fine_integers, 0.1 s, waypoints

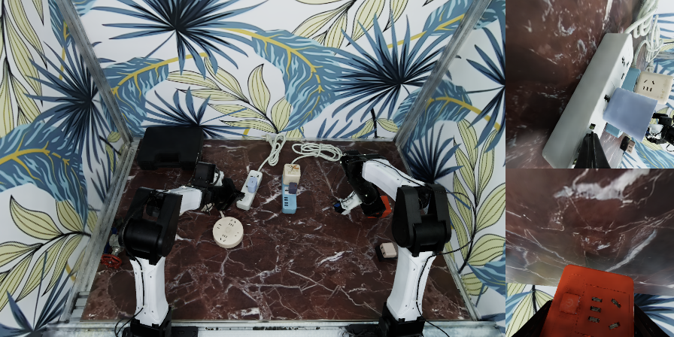R 381 -361 61, -3 -56 -83, 100 6 -7, 65. L 440 94 41, 36 -72 -60, 28 -53 80, 0. Camera -112 78 890, 62 -3 -78, -1 -100 2
38146,-36118,6136,18175,19764,-6358,6549,43960,9368,4095,21611,5282,2505,0

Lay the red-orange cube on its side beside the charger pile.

36411,-36258,4724,17728,20542,-7705,2543,43559,9588,3285,21851,5568,2227,0
